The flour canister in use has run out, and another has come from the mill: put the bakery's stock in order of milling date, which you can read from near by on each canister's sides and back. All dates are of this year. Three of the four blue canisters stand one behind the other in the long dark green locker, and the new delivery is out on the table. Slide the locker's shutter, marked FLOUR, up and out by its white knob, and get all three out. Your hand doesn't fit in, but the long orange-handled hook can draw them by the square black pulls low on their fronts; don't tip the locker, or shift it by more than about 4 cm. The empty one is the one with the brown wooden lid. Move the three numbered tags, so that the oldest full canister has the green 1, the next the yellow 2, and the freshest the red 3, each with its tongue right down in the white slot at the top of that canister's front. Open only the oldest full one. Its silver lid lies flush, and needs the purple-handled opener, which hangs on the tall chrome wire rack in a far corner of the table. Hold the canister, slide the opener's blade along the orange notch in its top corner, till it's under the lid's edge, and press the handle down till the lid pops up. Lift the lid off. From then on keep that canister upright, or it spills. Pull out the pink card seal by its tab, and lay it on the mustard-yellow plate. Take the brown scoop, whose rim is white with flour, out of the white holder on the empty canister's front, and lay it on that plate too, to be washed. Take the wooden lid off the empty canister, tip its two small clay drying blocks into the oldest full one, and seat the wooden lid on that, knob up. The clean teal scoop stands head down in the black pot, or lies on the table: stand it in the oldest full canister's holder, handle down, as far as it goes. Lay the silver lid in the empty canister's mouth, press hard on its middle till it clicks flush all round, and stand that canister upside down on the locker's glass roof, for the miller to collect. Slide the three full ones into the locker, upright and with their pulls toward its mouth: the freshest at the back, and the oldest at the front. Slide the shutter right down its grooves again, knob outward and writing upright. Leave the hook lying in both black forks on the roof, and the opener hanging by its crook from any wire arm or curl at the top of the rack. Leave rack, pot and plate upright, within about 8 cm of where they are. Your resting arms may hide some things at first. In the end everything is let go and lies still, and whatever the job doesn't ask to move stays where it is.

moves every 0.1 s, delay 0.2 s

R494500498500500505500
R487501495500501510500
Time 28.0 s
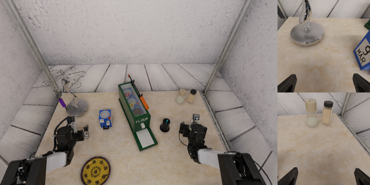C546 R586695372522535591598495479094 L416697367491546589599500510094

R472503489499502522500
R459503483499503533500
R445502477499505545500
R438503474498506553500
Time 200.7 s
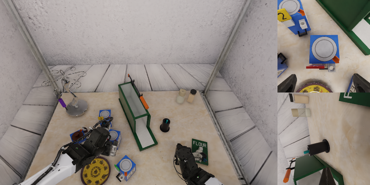C546 R558697340509544590495590457000 L465686340512578561598502479093

L512520520502503498500
L512518520502504498500
L508519512499504500500
L503520505496503502500
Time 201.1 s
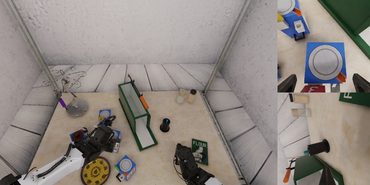C546 R558697340509544590495590457000 L467694347512577562598501479094

L502515500496503502500
L502510498497503501500
L502507498498503500500
L502506498498503500500
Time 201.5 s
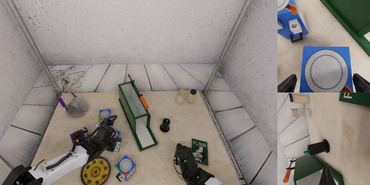C546 R558697340509544590495590457000 L467697348511579561598502479094

L502506498498503501500
L502507497498503501500
L502506498498503501500
L501505498
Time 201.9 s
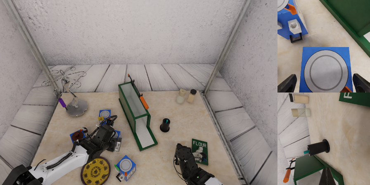C546 R558697340509544590495590457000 L467697348512579561598502479094

L501503499
hold
hold
hold
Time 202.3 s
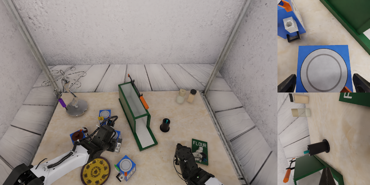C546 R558697340509544590495590457000 L467698348513579559597502476094

L499500500500499500460
L499500500500499500460
L499500500500499500460
L500500500500500500460
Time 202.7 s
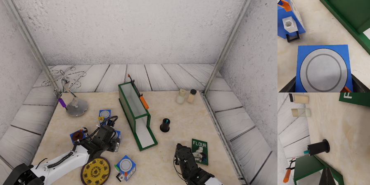C546 R558697340509544590495590457000 L467699348513579559597502476070

L500500500500500500460
L500500500500500500460
hold
hold
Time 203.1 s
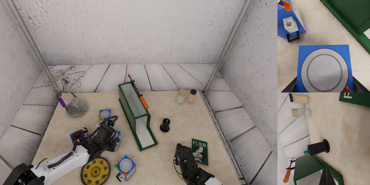C546 R558697340509544590495590457000 L467699348513579559597502476070

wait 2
L501494498
L503487495499499501490
L510478489499481502490
L515468484500462504490
L535462485504446503490
L544457494511434501490
L554465504511442502490
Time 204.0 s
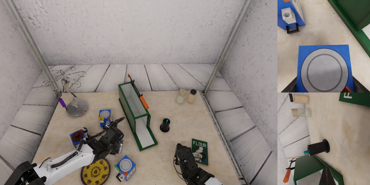C546 R558697340509544590495590457000 L476695342497584554600506495070

L558473508508453504490
L559480515506473505490
L552485517504490506490
L529486516505497506490
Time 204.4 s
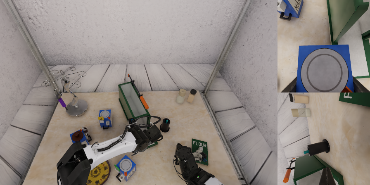C546 R558697340509544590495590457000 L506693348477584550593504537070

L518489516506499504490
L505493511506500503490
L503494510506502502490
L501494509505502502490
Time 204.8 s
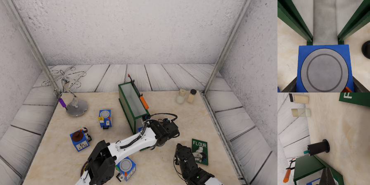C546 R558697340509544590495590457000 L517693353476583550592503538070

L500494508505502503490
L497494506504501503490
L497494506504500503490
L496494506504500503490
